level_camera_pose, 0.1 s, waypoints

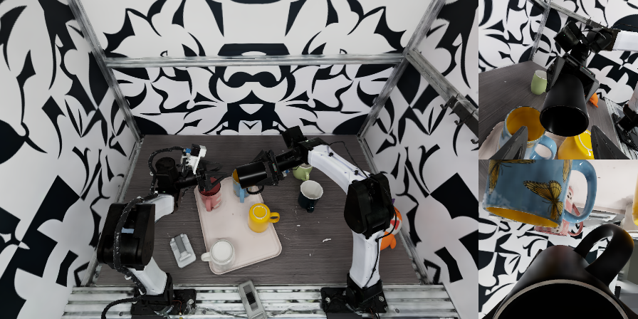R 58 700 493, -89 44 -15, 26 21 -94, 80. L -63 672 485, 96 2 30, 28 -41 -87, 67. Camera 893, 0 78 62, 100 0 0
R515675373411544485526521406080 L484668371596502530528459413067

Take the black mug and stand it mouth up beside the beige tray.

R512665372408533482528527408058 L484668371595502530528459413067
